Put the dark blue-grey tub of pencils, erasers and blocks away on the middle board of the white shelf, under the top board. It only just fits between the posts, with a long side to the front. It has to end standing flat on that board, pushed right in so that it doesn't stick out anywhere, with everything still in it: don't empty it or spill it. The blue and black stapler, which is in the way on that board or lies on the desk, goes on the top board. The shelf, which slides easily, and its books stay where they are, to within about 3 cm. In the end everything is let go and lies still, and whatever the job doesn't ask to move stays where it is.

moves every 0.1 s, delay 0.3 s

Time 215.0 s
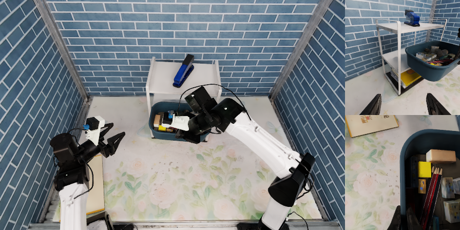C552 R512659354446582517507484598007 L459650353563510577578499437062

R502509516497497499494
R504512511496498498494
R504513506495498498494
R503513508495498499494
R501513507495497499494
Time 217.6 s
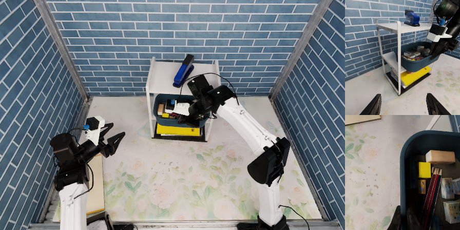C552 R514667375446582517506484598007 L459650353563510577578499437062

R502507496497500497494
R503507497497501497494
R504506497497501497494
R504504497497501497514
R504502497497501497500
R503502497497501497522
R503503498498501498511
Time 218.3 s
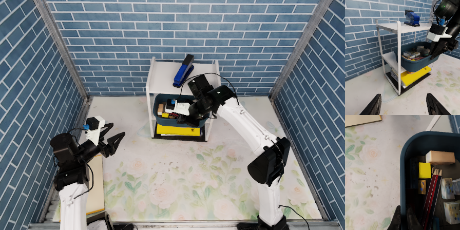C552 R514667375445582516506484599008 L459650353563510577578499437062

R504505498497501497505
R504506498497501497500
R504506497497501497500
R503506497497501497500
R503504499503501497500
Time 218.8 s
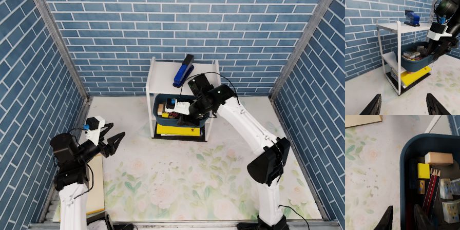C552 R514666375445582516506484599030 L459650353563510577578499437062

R503502502509502496500
R503500504517502495507
R502490505524502495507
R503490507527502493506
R502487514530503494500
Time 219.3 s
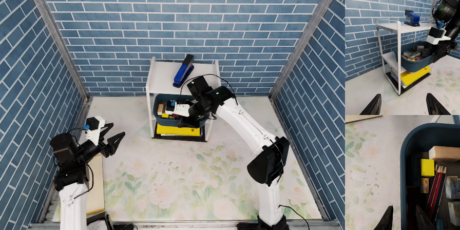C552 R514669375447583519505481598033 L459650353563510577578499437062

R503485519531504494500
R503483522532505495500
R503480525533505495500
R504478527533506496500
R503473531534506497505
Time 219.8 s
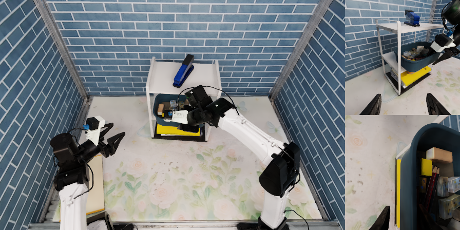C552 R515670376453580538502458591038 L459650353563510577578499437062

R503467533535506498505
R503465527529505500500
R505464529526506501505
R506464529524507502505
R506465528523507502500
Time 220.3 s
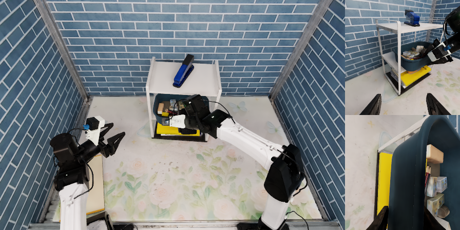C552 R515673382460570559497434575043 L459650353563510577578499437062

R506468525521506503500
R505470523519506503500
R505472519516506503500
R506473519516506503500
R506475520515506503500
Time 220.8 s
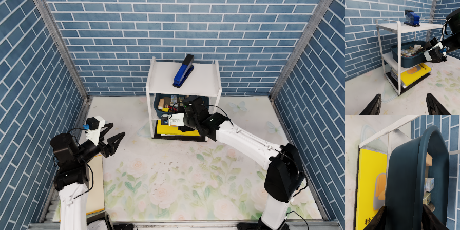C552 R514670388462560570495423564048 L459650353563510577578499437062

R507476522516507503500
R507478520514507503500
R507480518512507503500
R508482516510507503500
R508483514509506503500
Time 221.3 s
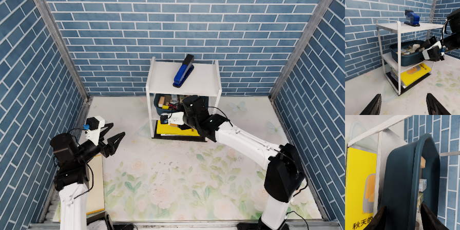C552 R514668390461554575494418557048 L459650353563510577578499437062

R508484514509506503500
R508484513508506503500
R507485512508506503500
R506487509506505503500
R503490505504503502500
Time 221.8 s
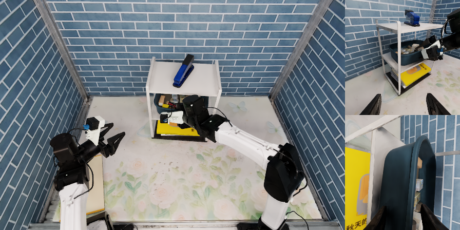C552 R514667392462551577495416553048 L459650353563510577578499437062

R501494502502501502500
R499496500
R499498499
R499498498
R499499498
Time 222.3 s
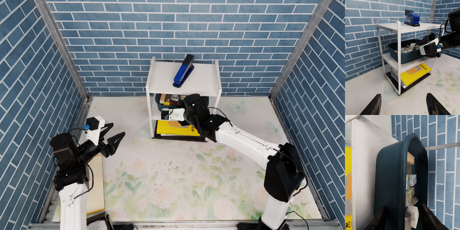C552 R516664395466546582499412548048 L459650353563510577578499437062

R499499498
R499499498
R499499498
R499499498
R499499498
R499499498
R499499498
R501498495
R502496492
R506492484
R509487475
R513483466500499499506
R516482461499500499506
R515487458498500498505
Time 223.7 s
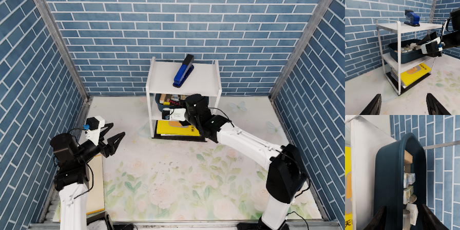C552 R517662394465544583501412548048 L459650353563510577578499437062

R513492458496499497500
R510501467496500495500
R508507475495500494500
R504513484495500494500
R502516489495500494500
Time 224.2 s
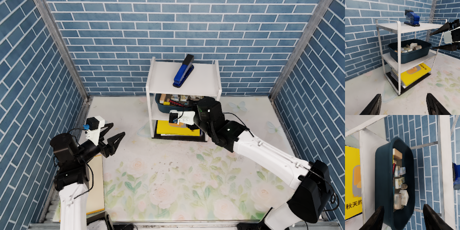C552 R524649380463539584505410544055 L459650353563510577578499437062

R500516492495500495500
R500513493496500495500
R499512493496500496500
R499512493497500496500
R499510494497500496500
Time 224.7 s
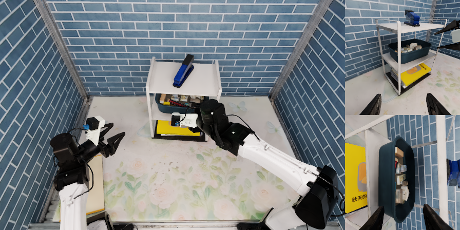C552 R525650378464541584503411545055 L459650353563510577578499437062

R500507496498500497500
R501504499
hold
hold
hold
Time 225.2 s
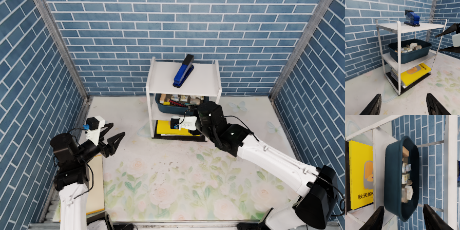C552 R525652376465545582500412548055 L459650353563510577578499437062

hold
hold
hold
hold
hold
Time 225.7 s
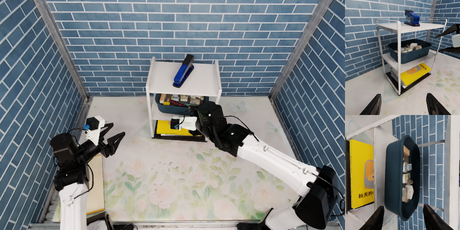C552 R525653376465545582500412548055 L459650353563510577578499437062

hold
hold
hold
hold
hold
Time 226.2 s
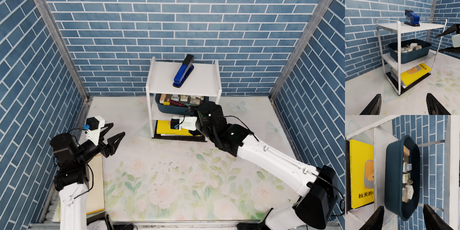C552 R525653376465545582500412548055 L459650353563510577578499437062

done
